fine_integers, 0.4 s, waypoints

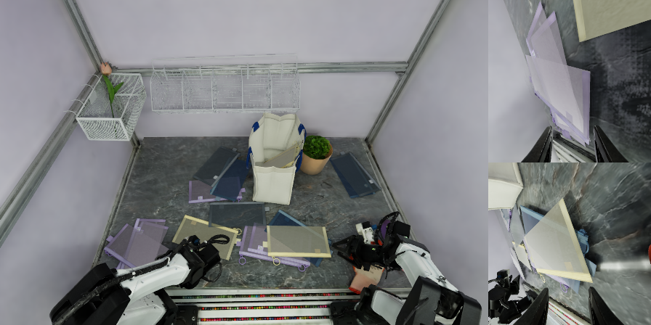R 185 -259 65, 39 63 -68, -37 -56 -74, 41. L 154 329 56, 41 65 -64, -36 -53 -77, 41. Camera -109 70 900, 63 -2 -78, -2 -100 0
18470,-25945,6516,-22331,6575,-2680,4136,15422,32866,5578,-21885,6611,-2872,4071

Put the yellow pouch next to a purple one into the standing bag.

18482,-25952,6520,-22331,6576,-2673,4188,16180,24003,8738,-24894,5117,-2416,0
